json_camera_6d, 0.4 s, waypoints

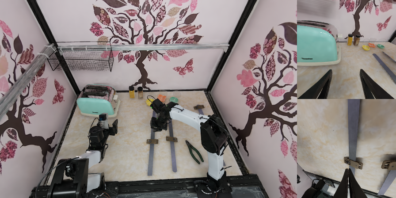R 38 201 898, -33 64 69, 94 31 16, 0. L -235 139 883, 17 -56 81, 98 6 -17, 62. Camera 889, 2 -67 -74
{"right": {"position": [0.038, 0.201, 0.898], "rotation": [0.111, -0.698, 0.707, 0.936, 0.312, 0.162], "gripper": 0.000}, "left": {"position": [-0.235, 0.139, 0.883], "rotation": [-0.051, -0.824, -0.564, 0.984, 0.056, -0.171], "gripper": 0.062}}

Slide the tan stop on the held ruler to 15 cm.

{"right": {"position": [0.038, 0.194, 0.897], "rotation": [0.112, -0.714, 0.691, 0.943, 0.296, 0.153], "gripper": 0.041}, "left": {"position": [-0.234, 0.135, 0.880], "rotation": [-0.052, -0.816, -0.576, 0.984, 0.057, -0.169], "gripper": 0.061}}
